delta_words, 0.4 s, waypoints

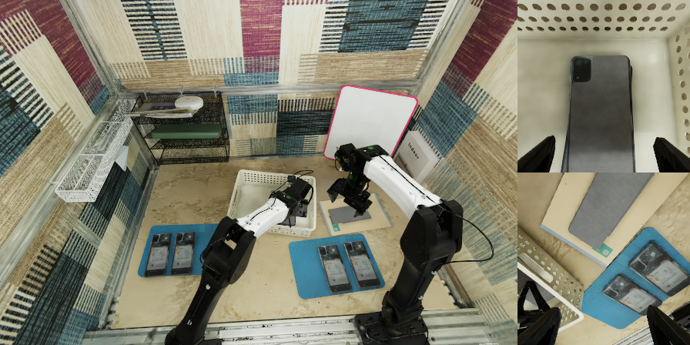R 285 717 453, 0 100 -2, 72 -1 -70, 85. L 102 819 523, 9 83 56, 99 0 -15, 91. Camera 879, -2 76 65, 100 2 0

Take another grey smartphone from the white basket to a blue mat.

R right 0 tipaway 0 open 1 L left 4 down 11 away 4 ccw 1 open 1
